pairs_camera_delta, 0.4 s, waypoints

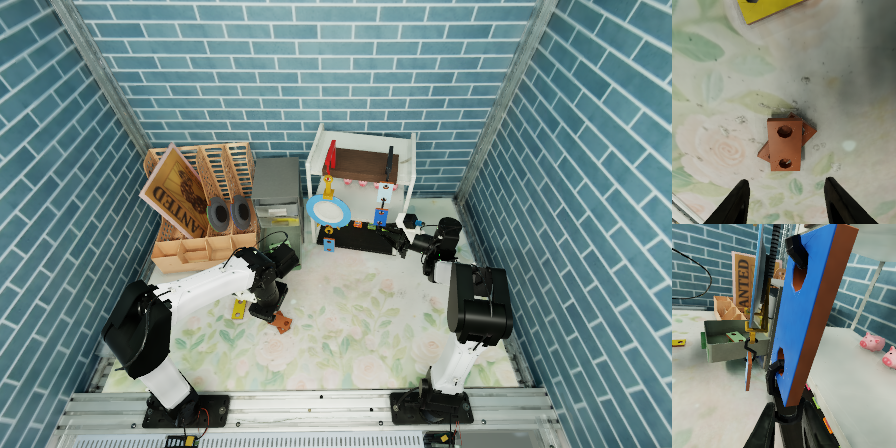R 134 17 885, -91 -32 28, 41 -82 40, 21. L -177 246 858, 0 64 77, 32 -73 61, 54. Camera 894, 1 -64 -77

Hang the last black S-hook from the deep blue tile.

R: position x=-1 y=+0 z=+3 rotation rx=+1.5 ry=+0.3 rz=-0.3 grip=-5 | L: grip=+1
